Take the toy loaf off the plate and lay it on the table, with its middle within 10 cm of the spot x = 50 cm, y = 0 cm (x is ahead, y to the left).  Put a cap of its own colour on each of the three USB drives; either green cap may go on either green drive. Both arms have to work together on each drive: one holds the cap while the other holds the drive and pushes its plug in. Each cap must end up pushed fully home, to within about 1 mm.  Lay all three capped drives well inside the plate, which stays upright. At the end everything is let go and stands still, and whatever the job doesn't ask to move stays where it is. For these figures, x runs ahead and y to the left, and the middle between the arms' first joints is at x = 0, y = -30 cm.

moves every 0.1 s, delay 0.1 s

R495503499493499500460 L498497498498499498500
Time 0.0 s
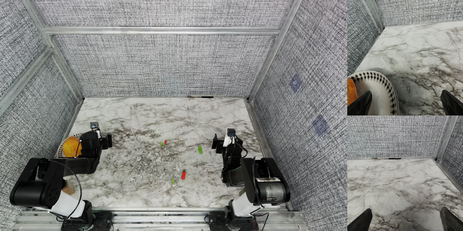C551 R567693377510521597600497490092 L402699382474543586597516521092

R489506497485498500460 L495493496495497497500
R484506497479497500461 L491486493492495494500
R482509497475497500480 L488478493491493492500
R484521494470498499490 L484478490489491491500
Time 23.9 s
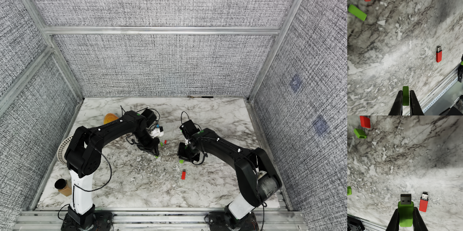C551 R509703349466594510592535483017 L480704355542587474578451462007

R461481503506511514490 L495484513494505486494
R461480507507512515490 L494483510494505486494
R459480507507513516490 L496482507494506486494
R453479505507514517490 L496481511493506484494
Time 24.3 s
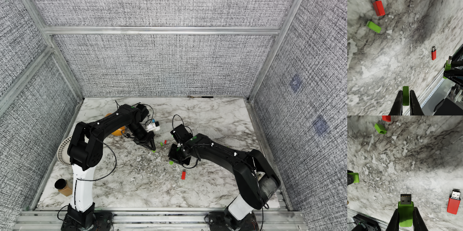C551 R499702347459590514587543477017 L476702361550581469572441464007

R461479505507511515490 L496484508494505487494
R461479508507512515490 L499486501495504491494
R460480508507514515490 L504488494497503494494
R453481507507515516490 L507488493498503495494
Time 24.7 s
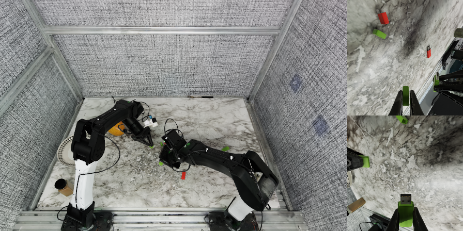C551 R487700345451584520579553471017 L473700366557574464565433464007

R461484506506511513490 L508489495499502496494
R464487510505511513490 L507490496499501496494
R466485514505512513490 L507491498499501497494
R464484515506511513490 L505493499
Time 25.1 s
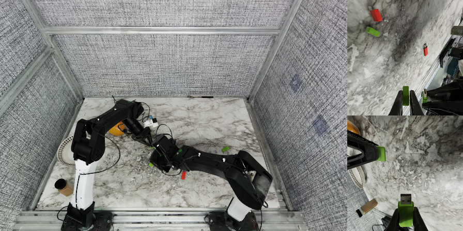C551 R475699344445579528570562464018 L473699365558572462562430464007

R467482513506509512490 L502496500
R473480518507506510490
R481481524507505509490
R485484525506504508490 L499502500
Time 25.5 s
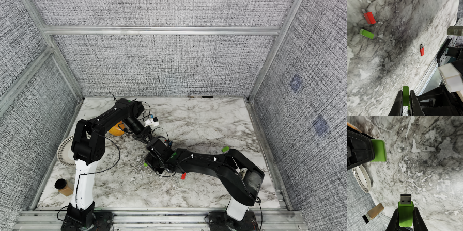C551 R469701345444576532565565460017 L475697365559571461561429464007

R487487521505503507490 L499502500
R489485520505502506490 L499502500
R490482519505501506490
R491481518505501506490 L499502500
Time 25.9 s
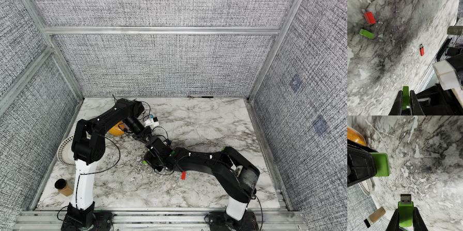C551 R468702348444576533564565459017 L475697365559571461561429464007

R493482518505500506490
R493483516505500506490
R492483513505499505490
R490483511505499505490
